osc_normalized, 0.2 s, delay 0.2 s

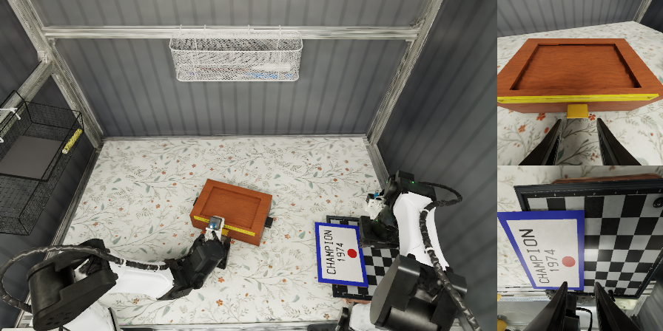R 207 -383 131, -1 6 -100, -14 -99 -6, 40. L 267 33 57, 81 -29 -51, -33 -94 1, 50. Camera -122 -49 882, 63 -1 -77, -2 -100 0

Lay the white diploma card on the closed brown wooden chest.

[0.024, 0.078, 0.061, 0.199, -0.024, -0.097, 0.16, -0.024, -0.095, 0.045, 0.089, -0.162, -0.129, -0.05]
